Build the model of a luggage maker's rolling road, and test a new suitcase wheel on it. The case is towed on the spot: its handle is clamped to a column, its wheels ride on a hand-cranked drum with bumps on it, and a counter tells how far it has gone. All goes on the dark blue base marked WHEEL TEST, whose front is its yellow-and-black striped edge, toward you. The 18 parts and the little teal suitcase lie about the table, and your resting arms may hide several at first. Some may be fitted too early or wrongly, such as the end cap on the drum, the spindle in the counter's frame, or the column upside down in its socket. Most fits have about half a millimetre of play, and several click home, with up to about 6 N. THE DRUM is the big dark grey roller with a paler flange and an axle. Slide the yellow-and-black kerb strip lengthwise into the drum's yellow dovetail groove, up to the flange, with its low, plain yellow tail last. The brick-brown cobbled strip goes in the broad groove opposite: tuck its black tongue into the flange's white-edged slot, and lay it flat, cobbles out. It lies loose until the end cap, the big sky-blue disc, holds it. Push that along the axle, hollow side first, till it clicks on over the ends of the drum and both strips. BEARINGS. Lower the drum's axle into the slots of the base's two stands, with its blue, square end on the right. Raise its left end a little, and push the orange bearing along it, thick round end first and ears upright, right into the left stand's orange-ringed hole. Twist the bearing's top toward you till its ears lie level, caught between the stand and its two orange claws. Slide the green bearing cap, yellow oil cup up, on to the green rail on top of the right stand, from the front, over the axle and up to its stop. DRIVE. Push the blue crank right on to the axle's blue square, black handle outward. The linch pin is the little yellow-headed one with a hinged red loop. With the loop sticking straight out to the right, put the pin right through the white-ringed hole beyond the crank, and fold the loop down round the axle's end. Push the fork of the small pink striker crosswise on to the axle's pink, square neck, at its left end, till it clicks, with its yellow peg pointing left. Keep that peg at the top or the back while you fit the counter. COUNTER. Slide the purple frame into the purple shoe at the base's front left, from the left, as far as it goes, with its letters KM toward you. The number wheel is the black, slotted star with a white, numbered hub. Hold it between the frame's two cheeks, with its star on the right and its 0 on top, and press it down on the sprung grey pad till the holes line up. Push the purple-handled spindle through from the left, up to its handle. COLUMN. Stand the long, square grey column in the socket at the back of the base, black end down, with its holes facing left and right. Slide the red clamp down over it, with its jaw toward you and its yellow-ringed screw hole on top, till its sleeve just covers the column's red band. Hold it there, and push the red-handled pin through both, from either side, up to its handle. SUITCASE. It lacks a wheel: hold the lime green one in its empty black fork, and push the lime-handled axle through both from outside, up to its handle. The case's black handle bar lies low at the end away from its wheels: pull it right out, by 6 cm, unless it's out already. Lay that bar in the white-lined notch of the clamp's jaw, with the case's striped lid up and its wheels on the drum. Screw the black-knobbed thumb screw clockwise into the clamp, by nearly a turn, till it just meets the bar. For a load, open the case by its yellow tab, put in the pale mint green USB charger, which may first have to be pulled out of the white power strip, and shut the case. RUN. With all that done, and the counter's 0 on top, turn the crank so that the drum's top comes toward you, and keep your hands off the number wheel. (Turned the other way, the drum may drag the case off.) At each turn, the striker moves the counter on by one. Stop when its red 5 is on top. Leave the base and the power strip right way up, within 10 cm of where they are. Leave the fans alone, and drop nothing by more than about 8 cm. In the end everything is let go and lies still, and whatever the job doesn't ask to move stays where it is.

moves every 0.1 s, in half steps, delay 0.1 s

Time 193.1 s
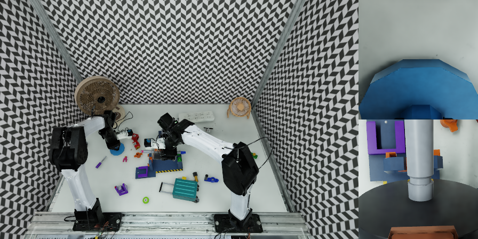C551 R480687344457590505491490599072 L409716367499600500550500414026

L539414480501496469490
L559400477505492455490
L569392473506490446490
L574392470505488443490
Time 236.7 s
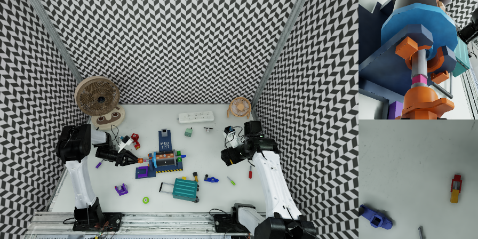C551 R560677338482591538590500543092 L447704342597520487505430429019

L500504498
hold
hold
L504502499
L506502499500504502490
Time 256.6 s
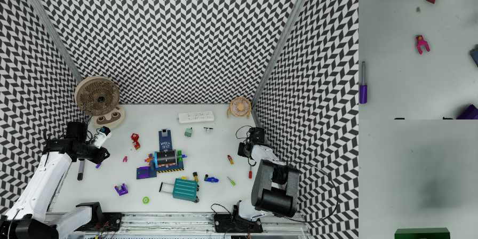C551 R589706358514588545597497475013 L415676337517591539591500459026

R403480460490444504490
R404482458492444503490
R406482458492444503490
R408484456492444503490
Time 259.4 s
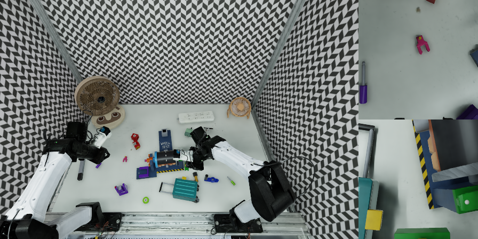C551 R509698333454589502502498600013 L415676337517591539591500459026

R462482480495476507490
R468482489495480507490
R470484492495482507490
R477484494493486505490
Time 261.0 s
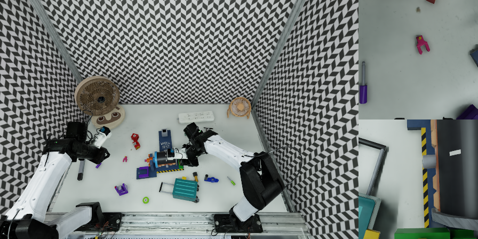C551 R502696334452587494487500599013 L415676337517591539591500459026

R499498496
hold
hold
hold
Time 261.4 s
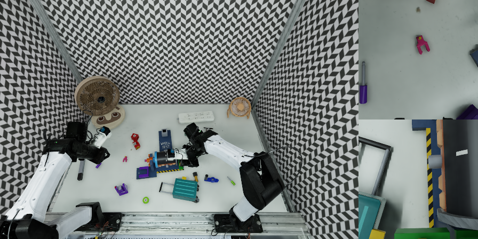C551 R502696333451587493487501599013 L415676337517591539591500459026

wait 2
R499498504
R499498506
R498498510
R498498510
R500502510500498500490
R501506508
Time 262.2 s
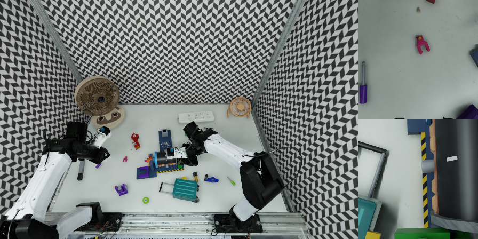C551 R501694335451587494487499599013 L415676337517591539591500459026

R505506503
R503506504
R503504504
R503504504
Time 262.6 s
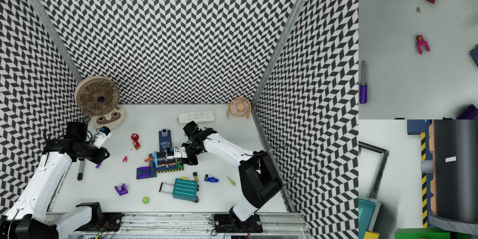C551 R501695335451587493486500599013 L415676337517591539591500459026

R503504504
R503504504
R503504504
R501502504
hold
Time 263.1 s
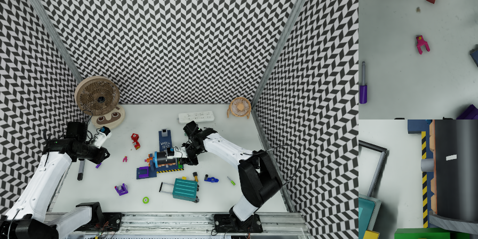C551 R501695335451587492486501599013 L415676337517591539591500459026

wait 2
R500500498501502492490
R499502494499502482490
R499502492498504474490
R501504492499504468490
R504506489499506466490
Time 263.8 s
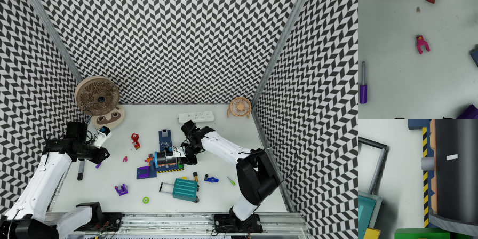C551 R501695335457590492486503599013 L415676337517591539591500459026

R508508489499508466490
R513510490498508464490
R513510490496508464490
R513510494497508468490
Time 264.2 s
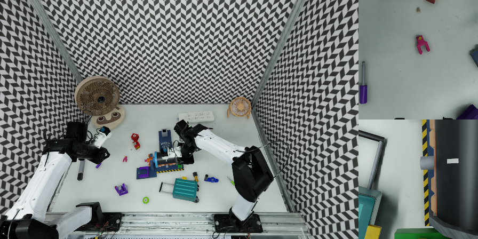C551 R500695335469595492488504599013 L415676337517591539591500459026

R514508498498506476490
R516508496499504482490
R514506496500504488490
R510504496500504490490
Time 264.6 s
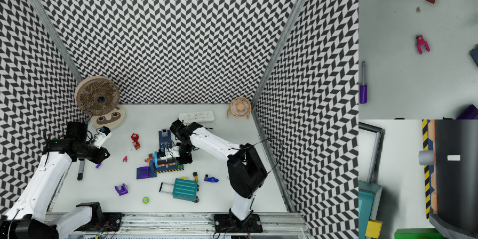C551 R501696335477597491490506599013 L415676337517591539591500459026

R508504497501502492490
R506504497501502492490
R506504497501502494490
R506504497501502494490
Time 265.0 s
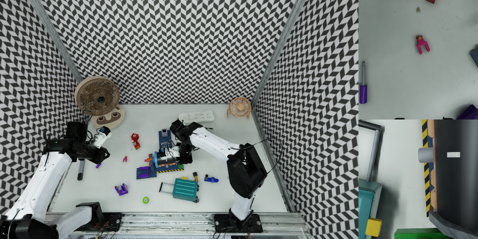C551 R501696335478597492490506599013 L415676337517591539591500459026

R504502497
hold
hold
hold
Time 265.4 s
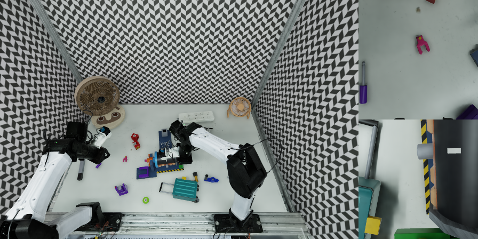C551 R502696335481598493491506599013 L415676337517591539591500459026

hold
R500500502
R501500508
R501500506
R501500506
R499500506
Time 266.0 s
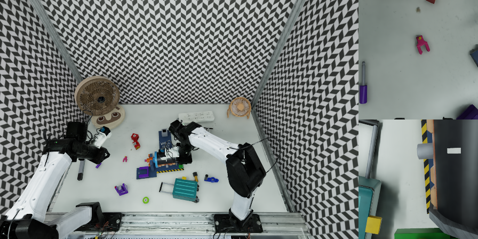C551 R502696335481598492491507599013 L415676337517591539591500459026

R499500506
R499500506
R499500506
R499500504
hold
R499500504503498504490
R501500506
R501500506
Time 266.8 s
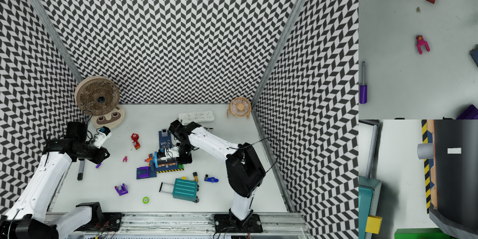C551 R502696335482598492491507599013 L415676337517591539591500459026

R501500504
R499500504
R501502504
R499500504
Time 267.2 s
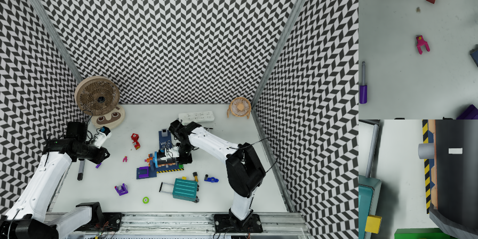C551 R502696335481598491490507599013 L415676337517591539591500459026

R499502504
R501502504
R501502504
hold
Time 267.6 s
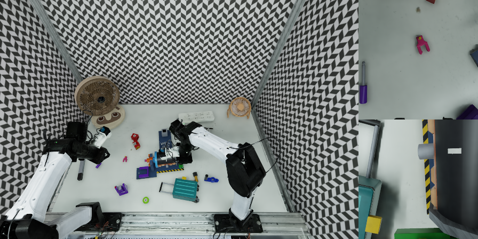C551 R502696335480598491490507599013 L415676337517591539591500459026

hold
R501500504
R501496504
R501496504
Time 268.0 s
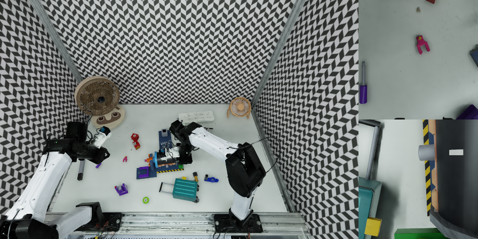C551 R501697335480598491490507599013 L415676337517591539591500459026

R500496502
R500498500504502501490
hold
R500496500
R498492502
R498492502
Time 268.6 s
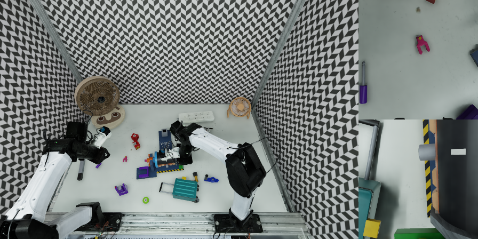C551 R502697335480598491490507599013 L415676337517591539591500459026

R498492502
R498492502
R498492500
R498496500
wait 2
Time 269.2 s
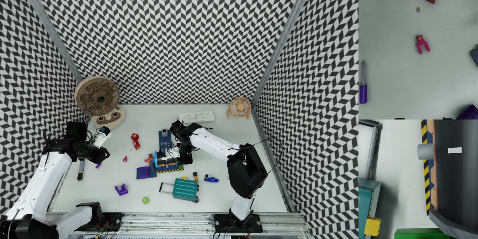C551 R502696335479598492491506599013 L415676337517591539591500459026

hold
R500500500500498502490
R502500500499498506490
R500500500499498508490
R500500502500498510490
R501500504498496510490
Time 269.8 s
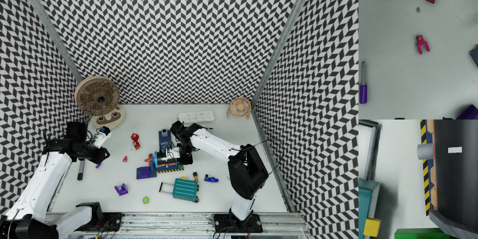C551 R502696335478597494491505599013 L415676337517591539591500459026

R501500504498496512490
R499500504498496510490
R499500504499498508490
R499500504499498506490
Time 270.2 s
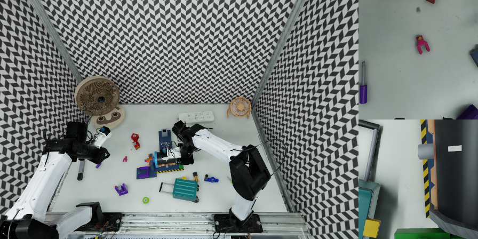C551 R502696335475597493490505599013 L415676337517591539591500459026

R499500504499498506490
hold
hold
hold
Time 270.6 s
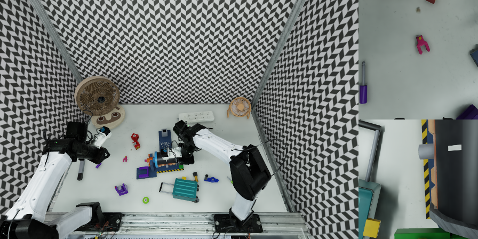C551 R502696335473596492490505599013 L415676337517591539591500459026

hold
hold
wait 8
R499498496501500504490
R501498492499498508490
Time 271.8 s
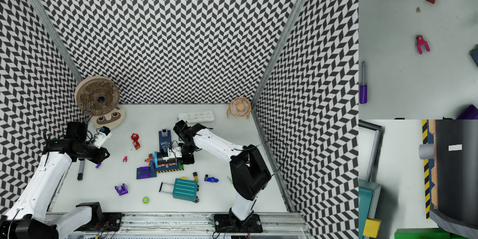C551 R502696335473596492489505599013 L415676337517591539591500459026

R504496485500498512490
R504496487499498508490
R504492487498498510490
R502490486496496513490
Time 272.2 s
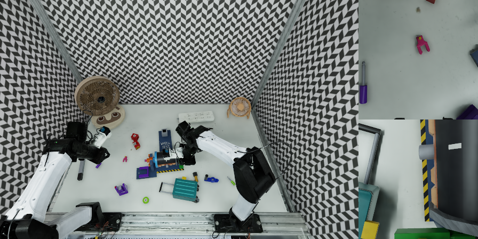C551 R502697335468595494489502599013 L415676337517591539591500459026

R502492490496496511490
R501492494495498507490
R499494492494498503490
R501496492
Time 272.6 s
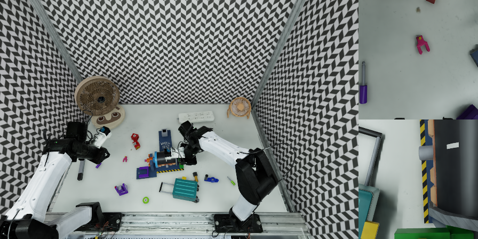C551 R503696335463593494489502599013 L415676337517591539591500459026

R501496492
R501496492
R501496492
R501496492
R499496492
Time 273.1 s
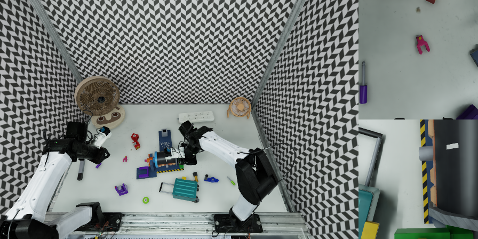C551 R503696335463593494488502599013 L415676337517591539591500459026

R501496492
R501498492
R501496492
R501498492
R501498492
R501500494
R501500494
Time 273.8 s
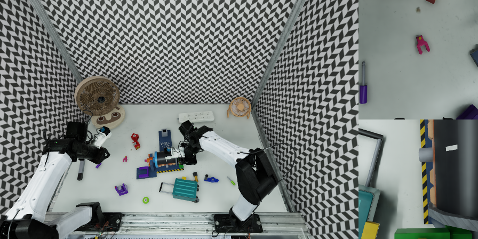C551 R502695335462592493488502599013 L415676337517591539591500459026

R501502494
R501504494
R501504494
R501504494
R501504494
R501504494
R501504494
R501504494
R503504495
R503504495
R503504495
R500502500498500502490
R501502506499500506490
R501502506499500506490
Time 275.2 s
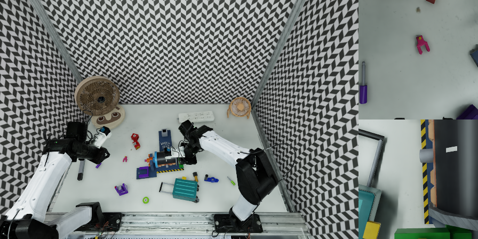C551 R502695335462592493488503599013 L415676337517591539591500459026

R503502506
R501504504
R501504504
R503506504
